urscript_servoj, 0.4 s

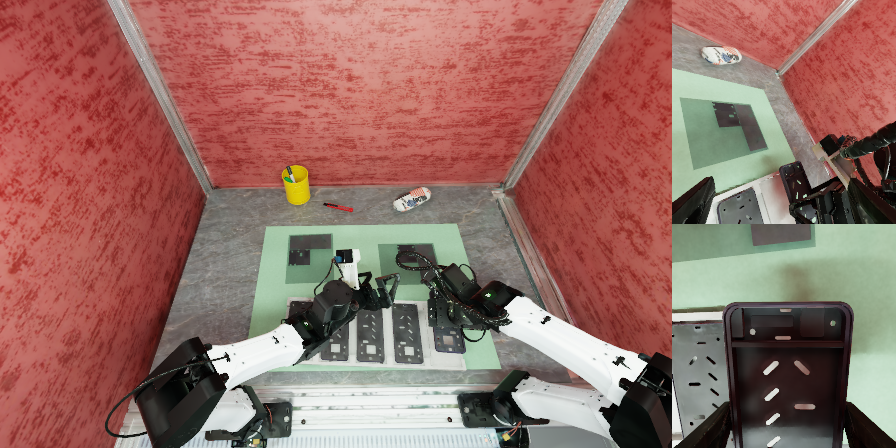R joints 34 69 45 -53 9 40, 204 -203 87, 27 -2 -96, -11 -99 -1, 74. L joints -52 79 36 31 -4 -46, 266 -25 205, 65 -73 -21, -43 -58 69, 94. Camera -86 87 883, 61 -1 -79, -4 -100 -2
servoj([0.5966, 1.1997, 0.7825, -0.9263, 0.1594, 0.6900]) # right
rq_move(56) # right
servoj([-0.9151, 1.3728, 0.6230, 0.5473, -0.0700, -0.8038]) # left
rq_move(2) # left

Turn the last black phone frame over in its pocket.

servoj([0.4073, 1.3620, 1.2060, -1.1221, 0.0788, 0.8314]) # right
rq_move(74) # right
servoj([-1.4152, 1.7354, 0.7172, 0.9042, -0.8806, -0.1631]) # left
rq_move(0) # left
